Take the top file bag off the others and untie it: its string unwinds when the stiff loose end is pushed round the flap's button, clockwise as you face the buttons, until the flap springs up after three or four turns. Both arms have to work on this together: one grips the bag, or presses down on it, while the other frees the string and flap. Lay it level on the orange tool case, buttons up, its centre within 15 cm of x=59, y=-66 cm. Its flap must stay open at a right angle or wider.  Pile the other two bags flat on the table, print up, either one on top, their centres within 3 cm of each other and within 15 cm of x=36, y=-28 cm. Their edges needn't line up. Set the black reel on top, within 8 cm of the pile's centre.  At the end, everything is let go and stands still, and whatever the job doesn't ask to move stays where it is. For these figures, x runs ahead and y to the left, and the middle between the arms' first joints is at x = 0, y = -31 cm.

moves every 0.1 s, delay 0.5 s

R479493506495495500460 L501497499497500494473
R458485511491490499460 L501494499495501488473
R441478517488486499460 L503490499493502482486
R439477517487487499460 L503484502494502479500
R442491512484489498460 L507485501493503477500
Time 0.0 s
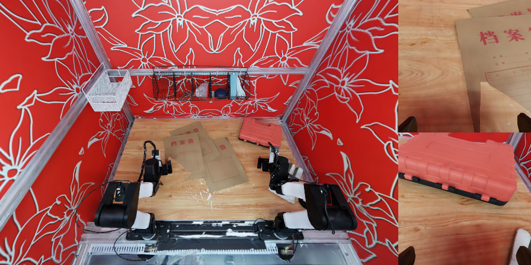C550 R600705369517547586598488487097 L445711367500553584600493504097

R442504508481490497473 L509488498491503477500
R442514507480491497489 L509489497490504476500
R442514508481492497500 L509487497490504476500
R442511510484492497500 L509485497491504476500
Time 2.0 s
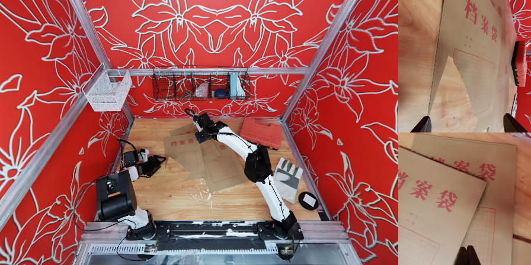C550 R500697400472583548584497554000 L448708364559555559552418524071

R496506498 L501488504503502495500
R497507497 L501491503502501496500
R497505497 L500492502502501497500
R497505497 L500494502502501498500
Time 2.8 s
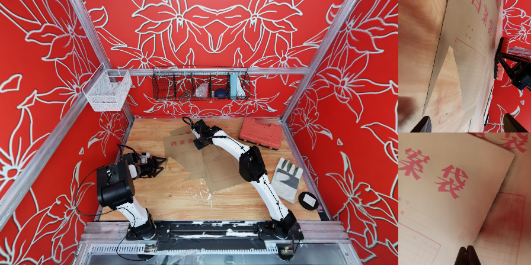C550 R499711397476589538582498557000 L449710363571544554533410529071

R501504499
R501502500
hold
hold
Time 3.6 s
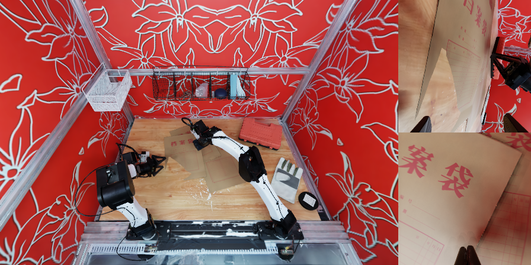C550 R498712396476589537581498558000 L449708364573542554532409527071

R495513498499499500500 L491511504500503500500
R493520498 L488516505500505500500
R491524496499498500500 L489517503500506500500
R492518497 L495511499501505500500
R494510498 L500506497501504499500
R495506499 L503507494
R496508499 L503507495
R496507498 L502507495
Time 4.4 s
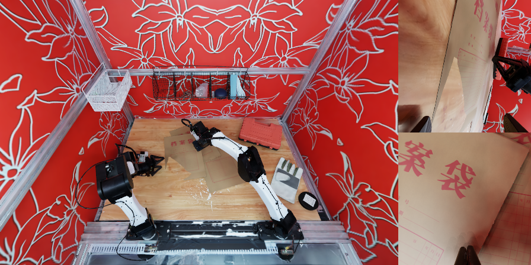C550 R497716396476590536581498558000 L445713366573543553533410528071

R497507498 L502508496
R497508497 L508508500497500501500
R497508497 L515509505497500501500
R498508497 L520509508496499501500
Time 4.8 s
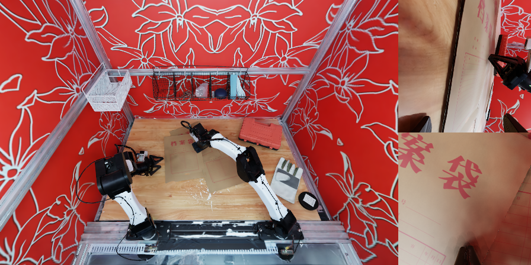C550 R496718396475590536581498559000 L444714367576541551533409524070

R498507497 L524510510496499500500
R498507497 L522510509496498500500
R498506497 L518510509496497501500
R498506497 L515512507495497501500
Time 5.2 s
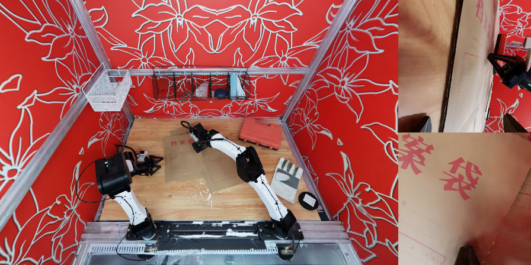C550 R496718396475590537581498559000 L444714368576540551533408523070

R498505497 L510512504495497501500
R498505497 L508514502495497501500
R498505497 L509515501495498501500
R498504497 L511514501495498502500
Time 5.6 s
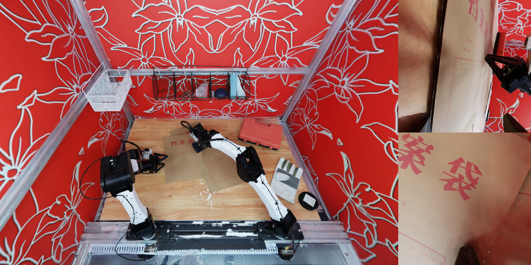C550 R496718396475590537581498559000 L451714371577539550533408522070

R498504497 L512514501495498502500
R498504496 L514514501495498502500
R498503496 L511515499494498502500
R498504496 L507515497494498501500
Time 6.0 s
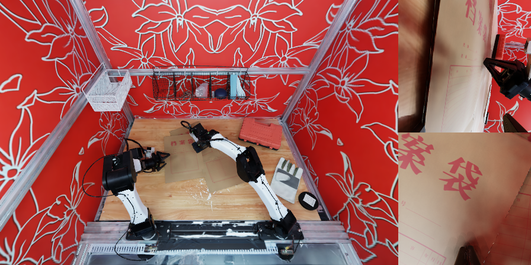C550 R496718396475589537581498559000 L453714374577539551532408522070

R498503496 L505515495494498501500
R498503496 L505515494494498501500
R498503496 L505515494494498502500
R500500500500500500500 L500500500500500500500
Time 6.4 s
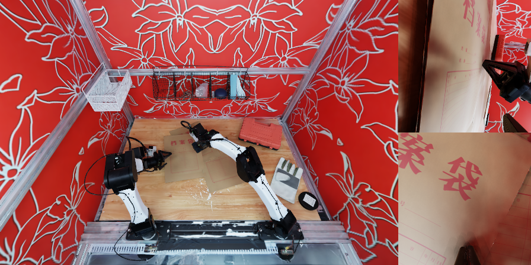C550 R496718396475589537581498559000 L455713376577539551533408521070

hold
hold
hold
hold
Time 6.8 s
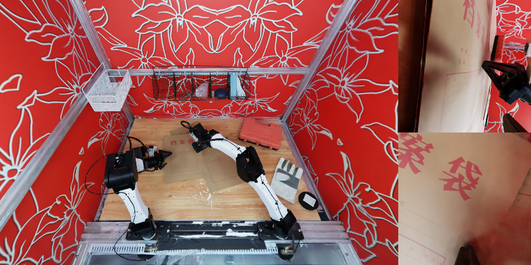C550 R496718396475589537581498559000 L456713376577538552532408521070

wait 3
L499496499500500498460
L499491499501500496460
R511480493 L499484499503501494460
R523459486 L498478500505501492469
R535444478 L498474499507502491479
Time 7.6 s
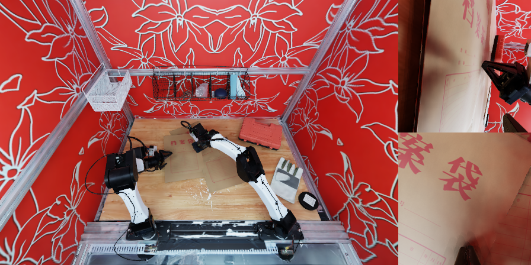C550 R496718396475589537581498559000 L456713377577538552532408520070

R544433473498502499500 L496482498500499492493
R546431476501505501500 L493491496495496493500
R549433480503508502500 L493489496496497492500
R552447478503510502500 L508467494508495499500
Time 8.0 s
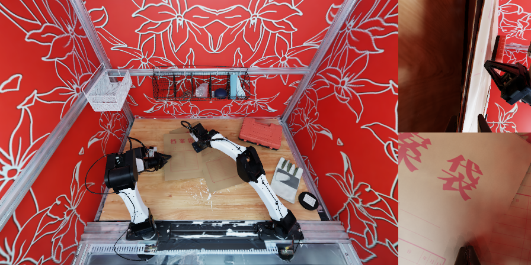C550 R496717396474589538581498559000 L456712376578536551530407520014

R551458478503512502500 L523445494520493506498
R551467478503513502500 L534424495531491512498
R549468481504515502500 L539409502540491515498
R548466483505515502500 L537407506545491517498
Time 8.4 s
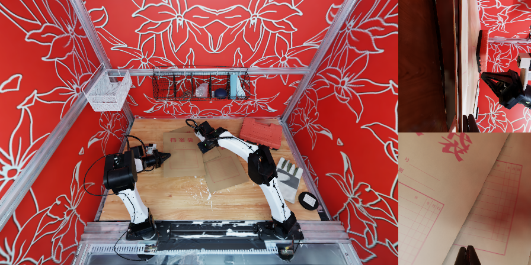C550 R507705386477591534581499559000 L456707376582527550523404514003

R549465484506516502500 L536412505545490517498
R549466482506516502500 L536424504545493519498
R551469481506516501500 L535433503546496521498
R551470480505516501500 L534440505548499524498
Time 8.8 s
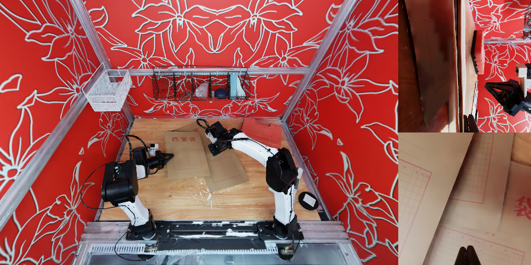C550 R522698376480592533585500553000 L464696371579526556528404504003

R552473478504516500500 L534439507550501525498
R553474476503516500500 L536438506551504525498
R554476474503516499500 L537442504551506526498
R555477473502516499500 L538451504550506526498
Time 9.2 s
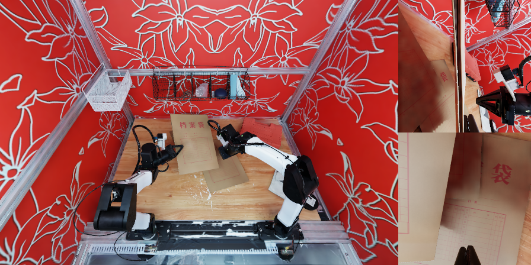C550 R535693368483592535590500543000 L480675370574516565545416470003

R554479472502516499500 L539460504548506527498
R554480471501515498500 L542469506548506527498
R554482470501515498500 L543471507548506527498
R554482469501515498500 L545477510549504526498
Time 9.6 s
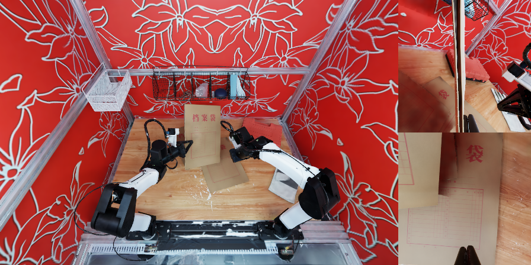C550 R548688360486591538595501532000 L493665371576510564559447439003

R554484467500515498500 L546481511550503525498
R553484466500514498500 L548488514550502525498
R551485465499513498500 L549490517552501523498
R549486464499512498500 L550490519553500522498
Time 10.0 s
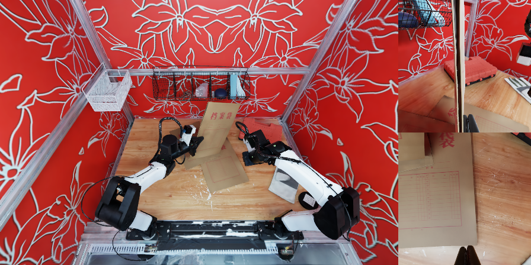C550 R562683352491591540598501520000 L507660372581508558559492420003

R547487463498510498500 L550489520554500520498
R546488461498509498500 L550490521554500519498
R544489461498509499500 L550492521554500519498
R530498491494505499500 L548503519553500517498
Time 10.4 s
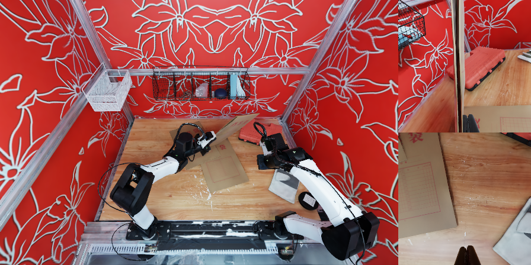C550 R578679345497591542600501505000 L524666375583513554546538420003

R517507523489500500500 L546513517551500516498
R507511550487497501500 L538521514546500513498
R509512563488498502500 L530522512541500509498
R510506564492499501500 L518512508531500502498
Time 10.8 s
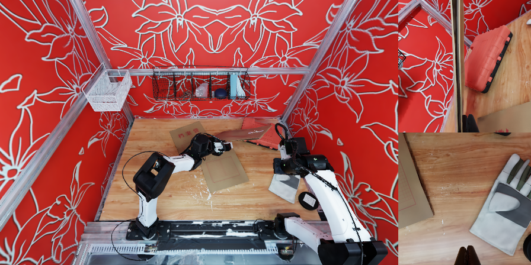C550 R594675336505591541599499490000 L541678381583515554525577441003

R510498564495500501500 L510513504521500498498
R510498563494500501500 L505501501512500496498
R510503559490501501500 L504493500507500495498
R507500533492501501500 L504488499504500496498
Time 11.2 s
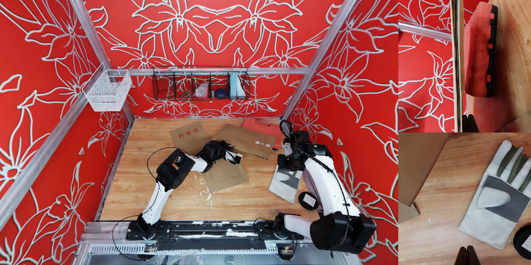C550 R600681343505597524599498487000 L555696385582514556501597475003

R504494508495501500500 L504487499504500496498
R502488488497501500500 L504487499504500496498
R502484488 L504487499504500496498
R503483492 L503488499504501496498
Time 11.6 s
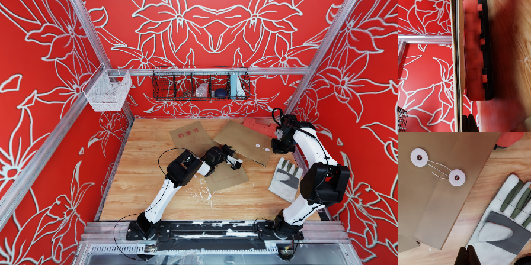C550 R603687368503599514599499489000 L558704387582506557497600494003

R503483493 L502488499503501496498
R502484495 L502488500503501496498
R502486496 L501488500503500497498
R502490498 L501490500502500497498
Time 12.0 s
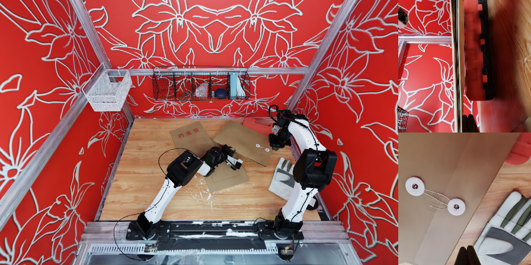C550 R604690375502600507599499489000 L558704387582505557497600494003

R502496499 L500494500
R502501501 L500496500
R502502501 L500498500
R502502501
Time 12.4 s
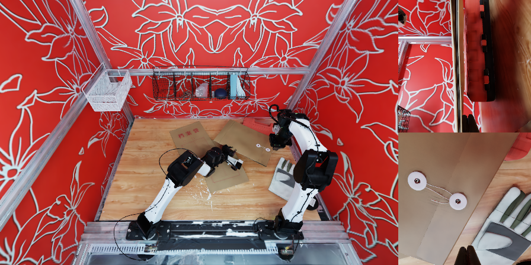C550 R603688373502600507599499489000 L558703387582503557499600496003

R501502501
R501502501
R501502501
R500502501
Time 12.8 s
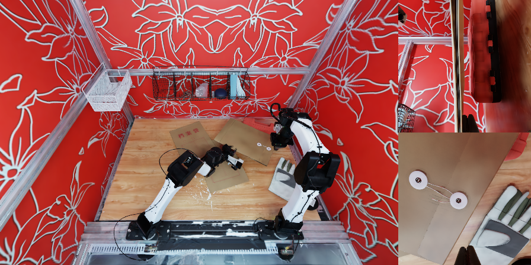C550 R604686373502600509599499488000 L559701387582501557500600498003

R500502501
R500502501
R500502501
R500502501
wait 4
R492511502495499505500
R484519504491499510500
R485518503492499510500
R481519500491498512500
R480514498491498512500
R479513500491498512500
R482511499493498510500
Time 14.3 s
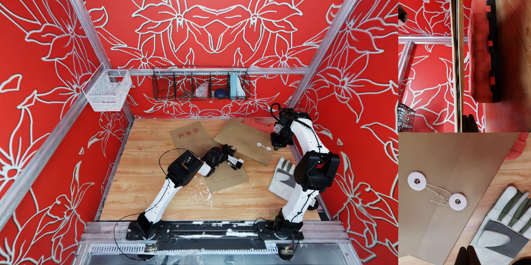C550 R604687373501600507599500488000 L559701387582501557501600497003

R484510496494498508500
R486507495495498507500
R487508496495498507500
R488510497494498506500
